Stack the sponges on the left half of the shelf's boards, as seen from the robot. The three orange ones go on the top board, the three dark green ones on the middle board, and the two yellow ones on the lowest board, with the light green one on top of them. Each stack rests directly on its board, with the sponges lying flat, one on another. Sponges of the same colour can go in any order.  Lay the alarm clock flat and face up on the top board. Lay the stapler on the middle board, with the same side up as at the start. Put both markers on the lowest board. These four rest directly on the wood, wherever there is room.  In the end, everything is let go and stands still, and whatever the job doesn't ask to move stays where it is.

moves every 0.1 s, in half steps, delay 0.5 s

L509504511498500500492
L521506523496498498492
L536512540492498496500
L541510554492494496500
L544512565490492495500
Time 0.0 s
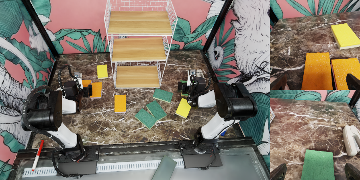C556 R582693399503546589600493501093 L420692391492544589599509504093

L544516567486488493500
L533516554488488495500
L533520550486488493500
L535528550482486493500
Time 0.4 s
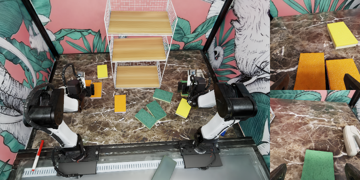C556 R582693399503546589600493501093 L424694395494547588600508502085

L543530556480488493500
L543530556478488493500
L535532548476486493500
L526536537476486495500
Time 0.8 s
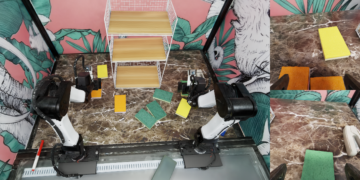C556 R582693399503546589600493501093 L433695405494551586600506503085

L521536527478488495500
L513532515482490497500
L505532510484490497500
L502528508486492497500
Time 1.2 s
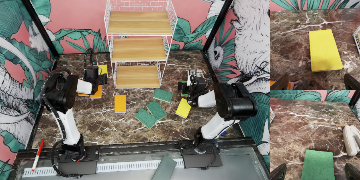C556 R582693399503546589600493501093 L441698415493558581600503507085

L499526510488494497500
L500524508488494497500
L499522510490494497500
L499522510490494497500
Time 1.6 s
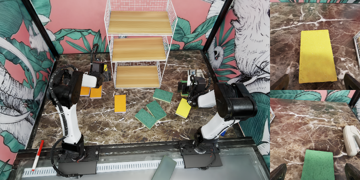C556 R582693399503546589600493501093 L445702420491565576599501511085

L499522510490496497500
L500518508492496500500
L500512506
L500508504
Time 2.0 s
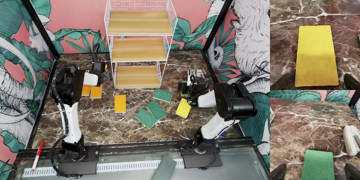C556 R582693399503546589600493501093 L445705421491569572599500513085

L498504504
L498504506
L500504506
L500504504
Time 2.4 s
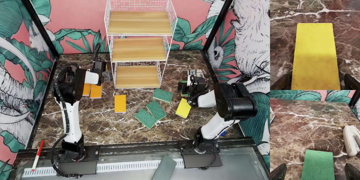C556 R582693399503546589600493501093 L445708422490572569599500515085

hold
hold
hold
hold
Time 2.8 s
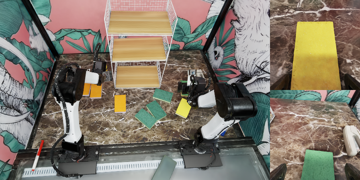C556 R582693399503546589600493501093 L445708422490572568599500515085

hold
R500500500500500500492 L500498502502500500460
R500500500500500500492 L500498502502500500460
R500500500500500500495 L500498502502500500460
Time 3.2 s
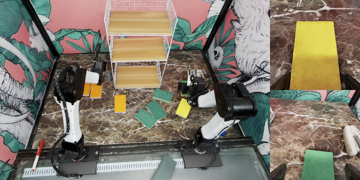C556 R582693399503546589600493501093 L445709422490573568599500515085

L500498502502500500460
L500498502502500500460
L500498500500500500460
R497500488500504500500 L500484498
R493500478500508502500 L500468494
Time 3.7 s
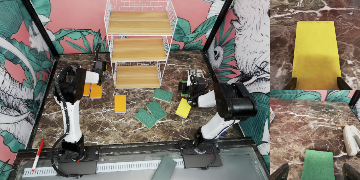C556 R582693399503546589600493501086 L445709422489573568599500516053

R486500459500516502500 L503450474
R487490449502522502500 L505432454502502498490
R489486445504528502500 L508422430
R497488444504532502500 L513428415
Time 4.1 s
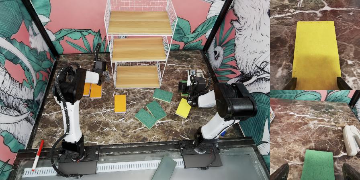C556 R582693399503547588600492501085 L445709422489573568599500516053

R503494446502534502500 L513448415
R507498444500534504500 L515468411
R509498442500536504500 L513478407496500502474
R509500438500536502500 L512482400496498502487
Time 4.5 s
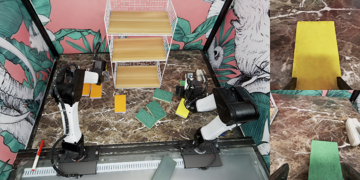C556 R578695392506548587600493498085 L445704419489573568599500516053

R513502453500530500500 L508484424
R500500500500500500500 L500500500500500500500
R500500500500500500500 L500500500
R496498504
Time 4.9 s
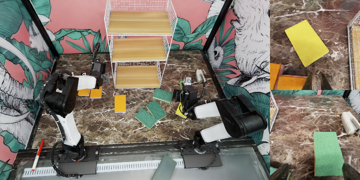C556 R574694384514548587599494488085 L448696407491572569599499514008

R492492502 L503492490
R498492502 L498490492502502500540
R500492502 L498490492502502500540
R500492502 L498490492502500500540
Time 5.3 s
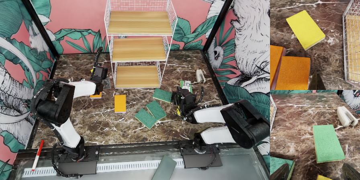C556 R573694378520548585598494481085 L450695399491572569599500514000

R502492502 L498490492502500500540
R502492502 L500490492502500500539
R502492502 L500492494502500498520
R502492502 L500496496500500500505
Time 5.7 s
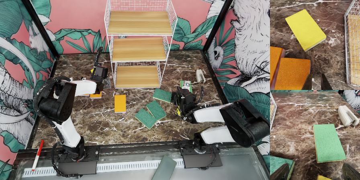C556 R572694378518549585598494482085 L450696399490573568599500514026

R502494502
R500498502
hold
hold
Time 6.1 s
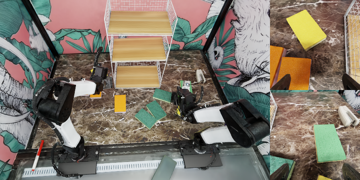C556 R572694378518548586598494482085 L449695399490572569599500514082

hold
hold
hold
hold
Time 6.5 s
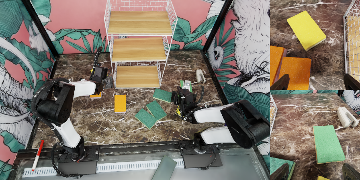C556 R572693379519548586598495482085 L450695398491572569599500514085

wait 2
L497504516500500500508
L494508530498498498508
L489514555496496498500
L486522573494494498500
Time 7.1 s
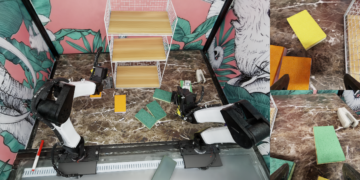C556 R572693379519547586598495481085 L449695398490572568599500514085

L479532581490492497500
L482538575488492495500
L484538563488492495500
L490532541490496495500
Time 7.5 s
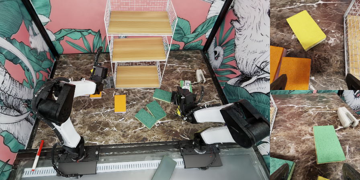C556 R572693379519548586598495481085 L450695400490572568599500514092

L493536526490496495500
L495540520490496495500
L495544520490494495500
L493542518492494496500
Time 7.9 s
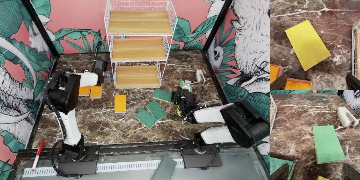C556 R572693379519548586598495481085 L447698413486574566598500520092

L493536516492496496500
L493530516494496496500
L493528518494496496500
L493528516494496496500
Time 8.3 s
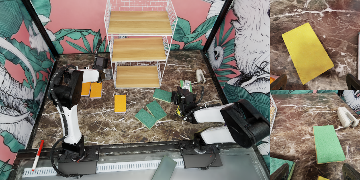C556 R572693379519548586598495481085 L446701417485576563598501522092

L493530514494496496500
L493526510494496496500
L496522506496498496500
L496520506
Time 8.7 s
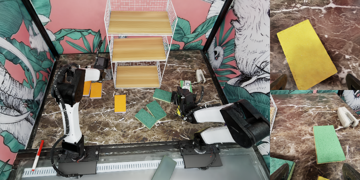C556 R572693379519548586598495481085 L445705419484578561597501524092

L496518506
L496518506
L496518506
L498514506
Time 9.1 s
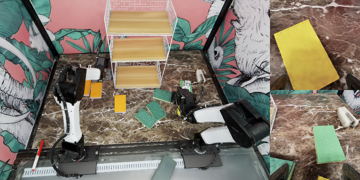C556 R572693379519548586598495481085 L445707420484578560597501525092

L500506506
L504500504
L504496504
hold
hold
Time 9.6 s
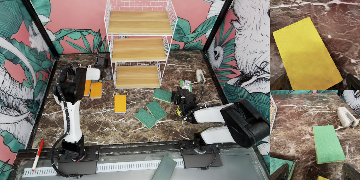C556 R572693379519548586598495481085 L444709420484579559597501526092

hold
hold
hold
L500500500500500500460
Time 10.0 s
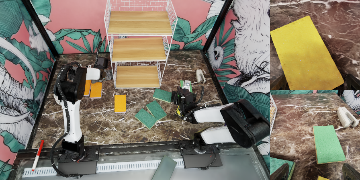C556 R572693379519548586598495481085 L444709420485580558597500526092

L500500500500500500460
L500500500500500500460
L500500500500500500460
L500500500500500500460
L500500500500500500460
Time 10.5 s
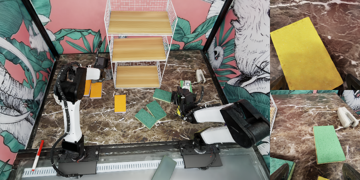C556 R572693379519548586598495481085 L445709421485579559597499526083

R498500492500502500500 L500486498
R499500486500506500500 L500470496
R497502476500510500500 L501450480500504498490
R502502470498514500500 L502430466500508498490
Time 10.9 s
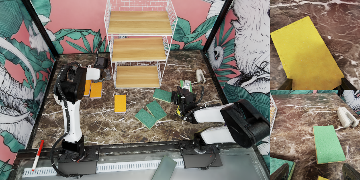C556 R572693379519548586598495481085 L445709421485579559597499526063

R506504464500516500500 L507420442500514496490
R510506461498518500500 L512426423500516496490
R512508463498518498500 L512450421496516498490
R516510459498518498500 L519474413494516500490
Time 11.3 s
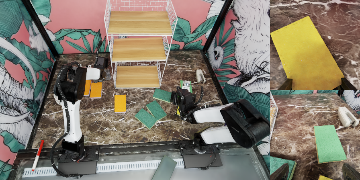C556 R571693378519547586598495481085 L445709421485580558597499526063

R516512457498520496500 L525484407494518502490
R517510453500520496500 L532486396496520502490
R519512451500520496500 L536482400498518502490
R523510453502522496500 L535482406500516502490
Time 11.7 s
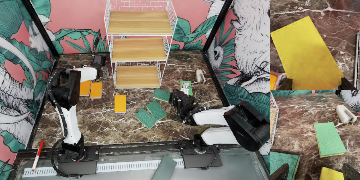C556 R569693374522547586597497477085 L445698414489579561597496522063

R525508455502522496500 L535486408500516502490
R524504467500518494500 L522494431500510502490
R524502469500516494500 L520496431500508504490
R522504469500516494500 L524498427500508504490
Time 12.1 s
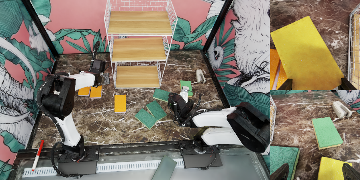C556 R568694369526547585596498472085 L448696401494580559599496516063

R518506463500516492500 L531498412500510504490
R522504471500514492500 L518496433500506504490
R526504471501514490500 L519496439500506504490
R528504469503514490500 L528502437500508506490
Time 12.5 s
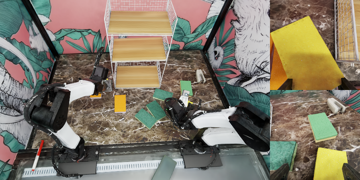C556 R568695364531546583594500465085 L455694389500580560600495507063

R522504467501512490500 L538506422498512508490
R522502467503512490500 L558506437498516508490
R526500467503512490500 L558506459500516506490
R528500469503512488500 L553506479502514506490
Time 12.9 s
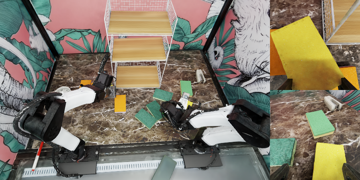C556 R568695361534546582592501461085 L461693379504579561600495500063

R529498476503510488500 L541504490502512506490
R529496478503510486500 L538496504504510504490
R527494481501508486500 L533490514506508502490
R525492483501506486500 L531490516506508502490
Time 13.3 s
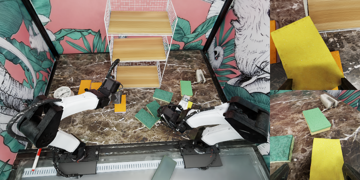C556 R567696357536546581591503458085 L471693370510580560599496489063

R525492485501504486500 L527492514506508502490
R525492485501502484500 L522494509506508504490
R523494485501502482500 L520494507504508504490
R523492487501502482500 L518494505504508504490
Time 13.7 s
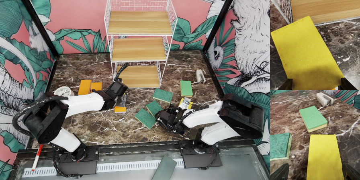C556 R567697355539546580589504454085 L479695368513581557598497482063

R523492489501500484500 L518492507504508504490
R525490489501500484500 L518494505504510504490
R525490489501500484500 L514496503504508502490
R525490489499500482500 L510496501504506502490
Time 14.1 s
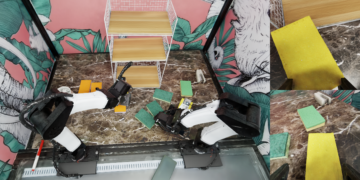C556 R568697354541546579587506452085 L483695370515580558598497479063

R523490491499500482500 L506496498504504502490
R522490493499498482500 L504496498
R522490493499498482500 L502496498
R522490493499498482500
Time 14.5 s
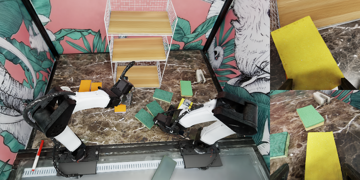C556 R568697353541545579587506451085 L486695371515580558597498477063

R520492493499498484500
R516494495499498486500
R512498495499498490500
R510500497 L498496502
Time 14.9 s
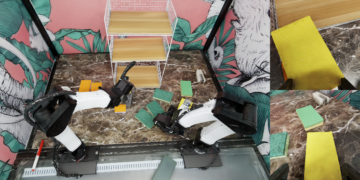C556 R568697353542545579586506450085 L487695371516580558597498476063

R506502496
hold
hold
hold
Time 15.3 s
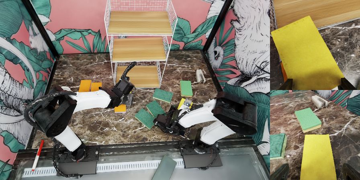C556 R569696352544543579587501451085 L487695371516580558597499474063

hold
R498506502 L501504512
R498512502 L503510522500502500490
R498520502 L506520540
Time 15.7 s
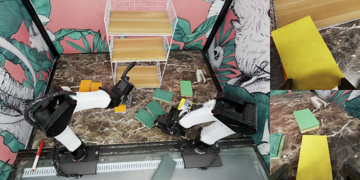C556 R571696352545542579587499451085 L487695371516579559597500475063

R498524502500502502500 L509530555498504498490
R496528502 L512536571
R496530504502502506500 L516534579498506496490
R496524504502502506500 L517522559500506496490
R496522504502502508500 L519518561500508496490
R492522504502502506500 L519516559498508496490
R496524502 L518520565498506496490
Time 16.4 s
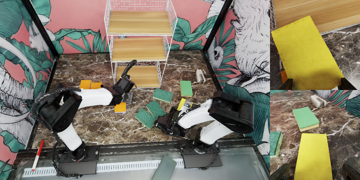C556 R571698352545542579587497451085 L487697377515579559597501474062

R496522502 L511520551496504496490
R496518504502502506500 L508520536496504498490
R496518504502502506500 L508520531496504498490
R498518502500502506500 L506520528496504498490
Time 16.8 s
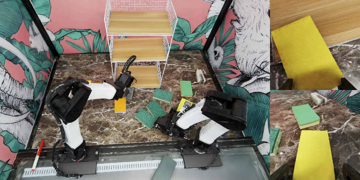C556 R571701352545542579587499451085 L489700387516579559596501473062

R498516502 L505522524494504498490
R498514502 L503522520494504498490
R498514502 L503520518494504498490
R500514500 L503520516494502498490
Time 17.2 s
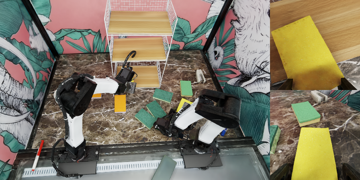C556 R571704352545542579587498451085 L491701396517578560596501473062

R500514500 L503522516494502500490
R500514500 L501522512494502500490
R500512500 L498522506492502500490
R500510500 L496522500492502500490
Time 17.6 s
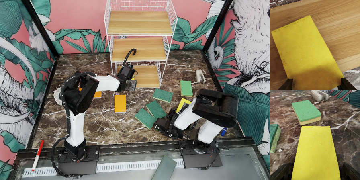C556 R570705352544542579587500452085 L492702400517578560596500472062

R502510500 L496522498492502500490
R502510500 L496522496492502500490
R502508500 L496522496492502500490
R502508500 L496520496494502500490
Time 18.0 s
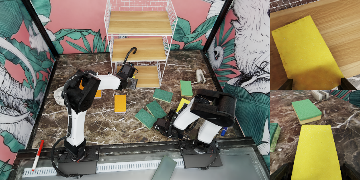C556 R570706352544542580588500452085 L493702403518577561596500472062

R500506500 L498512498
R500506498 L500504498
R500504498
hold
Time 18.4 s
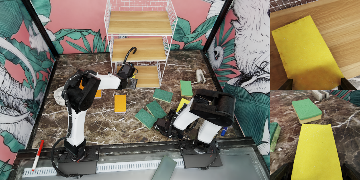C556 R570706352544542580588500452085 L492703404518578560596500472062

hold
hold
hold
hold
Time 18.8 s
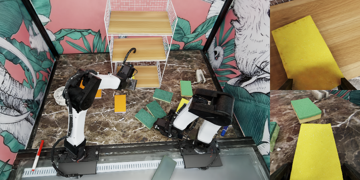C556 R570707352544542579587500451085 L492705403519579558596499471062

R500498500502500500460 L498500500500500500529
R500498500502500500460 L500500500500500500529
R500498500502500500460 L500500500500500500525
R500498500502500500460
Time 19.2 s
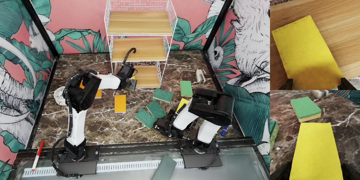C556 R570707352544543579587500451085 L492705403519579558596499471062

R500498500500500500460
R500498500500500498460
hold
R500492500 L501490488
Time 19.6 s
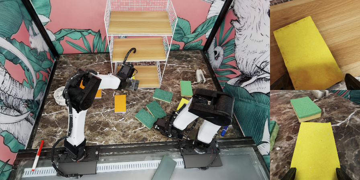C556 R570707352544543579587500451054 L492705403519579558596499471089

R500486500 L503478478
R494476502 L500462456
R488466503 L497442440502496500500
R478462505502496502490 L482434429508494498500
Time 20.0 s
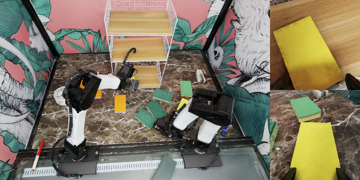C556 R570707352544543579587500451054 L492705403519579558596499471090

R476464503502494502490 L464436430514492499500
R476468501500492500490 L447454439514490499500
R472472504500492498490 L439464453514490499500
R466474506500492498490 L434464462518490497500
